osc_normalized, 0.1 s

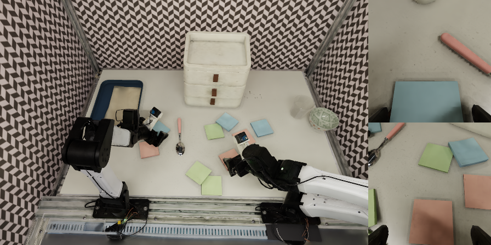R 187 -119 80, 66 37 -66, 49 -87 -1, 93. L 339 201 15, 56 -50 -66, -64 -76 4, 93. Camera -198 47 859, 57 4 -82, 3 -100 -2

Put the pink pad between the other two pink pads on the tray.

[-0.005, -0.003, -0.025, 0.005, 0.000, -0.005, -1.00, 0.000, 0.000, 0.000, 0.000, 0.000, 0.000, -0.99]
